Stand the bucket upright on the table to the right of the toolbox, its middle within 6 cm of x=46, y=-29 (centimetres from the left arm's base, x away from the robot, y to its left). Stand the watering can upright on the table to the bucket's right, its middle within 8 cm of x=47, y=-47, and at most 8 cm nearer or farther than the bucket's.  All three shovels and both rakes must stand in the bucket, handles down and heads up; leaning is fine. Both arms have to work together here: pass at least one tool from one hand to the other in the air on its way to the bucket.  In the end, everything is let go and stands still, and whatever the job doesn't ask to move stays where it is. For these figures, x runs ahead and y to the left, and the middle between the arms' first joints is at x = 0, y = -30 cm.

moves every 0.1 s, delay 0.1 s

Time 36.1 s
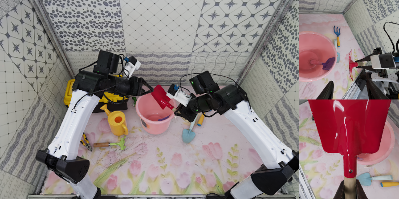C551 R525650355449581530551500586018 L495626363579555529562435455056

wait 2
L505501505502499499500
L510501510503498499500
L518506512504498499500
L524509513503498499500
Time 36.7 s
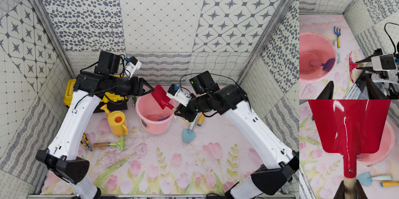C551 R525650355449581530551500586018 L498627365579554530562436455056

L527516513
L527517513501499499500
L522517510500500500500
L517516507498501501500
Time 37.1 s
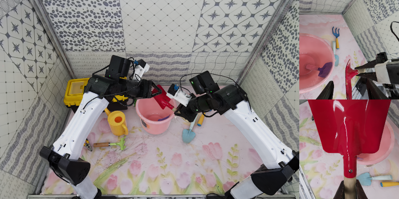C551 R525650355449581530551500586018 L505632365579554530561436454056

L512514507
L508514507
L506512508498499501460
L505511507499499501460
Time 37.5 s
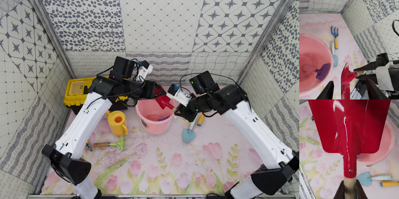C551 R525650355449581530551500586018 L507633365579554529561435454038

L505511507499500501463
L505509505499500501483
L506505502499502500495
R498500497 L506503499501504500500
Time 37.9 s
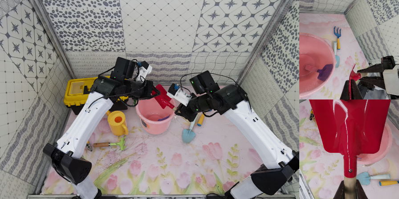C551 R526650356451581532553498585018 L507635368577556531564435458005

R497500497 L505502498501504500500
R497500496499498502490 L504501498501504500500
R497499497499498502540 L504501497501504500497
R497499497499498502540 L503500497501503500497
